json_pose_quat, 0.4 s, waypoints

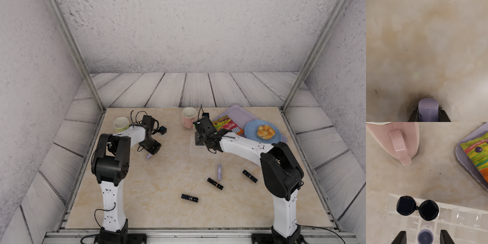R 443 -38 114, 66 6 -74, 5 -100 -4, 32. L 430 213 14, 23 -16 -96, -62 -78 -2, 15. Camera -135 61 887, 66 0 -75, 0 -100 0
{"right": {"position": [0.443, -0.038, 0.114], "rotation": [0.028, -0.934, -0.014, -0.356], "gripper": 0.032}, "left": {"position": [0.430, 0.213, 0.014], "rotation": [0.036, 0.934, -0.327, 0.135], "gripper": 0.015}}

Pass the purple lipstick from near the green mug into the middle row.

{"right": {"position": [0.425, -0.041, 0.188], "rotation": [0.055, -0.893, -0.090, -0.437], "gripper": 0.048}, "left": {"position": [0.430, 0.211, 0.061], "rotation": [0.056, 0.936, -0.304, 0.170], "gripper": 0.000}}
